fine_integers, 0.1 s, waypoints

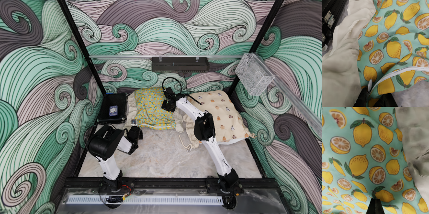R 518 18 74, 40 26 -88, -22 -90 -37, 0. L 360 236 18, 85 6 -53, 7 -100 0, 23. Camera -153 45 866, 66 1 -75, 1 -100 -1
51830,1816,7351,-27291,4237,-5284,0,35996,23579,1818,-27127,-981,-15023,2271

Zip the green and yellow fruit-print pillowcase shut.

51538,1606,7347,-27409,4389,-5235,0,35993,23581,1813,-27058,-890,-15151,1440
